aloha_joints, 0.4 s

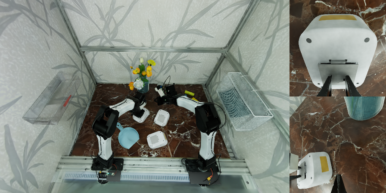R joints 24 118 84 -13 -28 4, 454 -18 108, 37 67 -65, 60 -70 -38, 0. L joints -27 110 76 -44 1 4, 350 115 51, 17 -13 -98, -53 -85 2, 22. Camera -131 60 892, 62 1 -78, 1 -100 0
[-0.466, 1.917, 1.332, -0.760, 0.013, 0.070, 0.23, 0.415, 2.060, 1.464, -0.219, -0.484, 0.071, 0.00]

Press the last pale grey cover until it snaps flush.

[-0.469, 1.959, 1.335, -0.726, 0.008, 0.071, 0.23, 0.415, 2.060, 1.464, -0.219, -0.484, 0.071, 0.00]
